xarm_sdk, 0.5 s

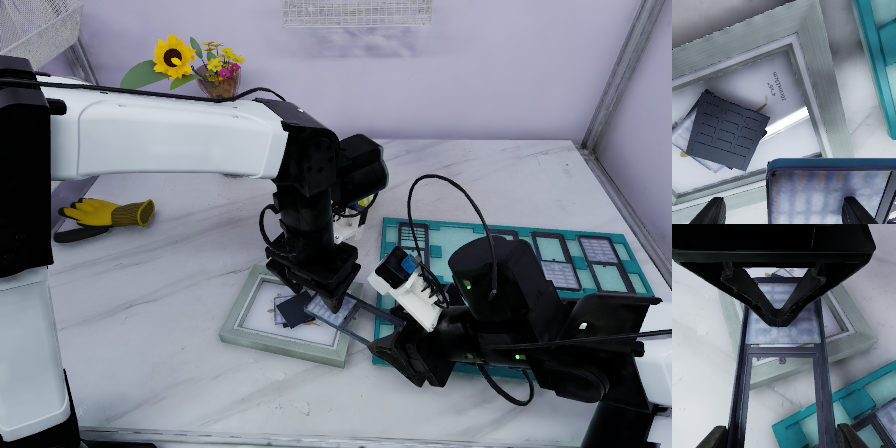R 157 -75 89, 41 69 -60, 86 -51 0, 53. L 213 22 88, -2 -2 -100, -52 -86 3, 60. Camera -148 -32 558, 73 5 -68, 5 -100 -2
right.set_servo_cartesian([157.0, -75.1, 89.2, 179.9, -52.9, 59.6])
right.set_gripper_position(479)
left.set_servo_cartesian([212.8, 22.3, 88.3, 178.3, 0.1, -31.0])
left.set_gripper_position(540)

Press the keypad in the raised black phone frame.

right.set_servo_cartesian([155.7, -78.0, 83.7, 180.2, -51.5, 59.3])
right.set_gripper_position(363)
left.set_servo_cartesian([212.5, 20.2, 94.7, 177.9, -0.1, -30.8])
left.set_gripper_position(536)
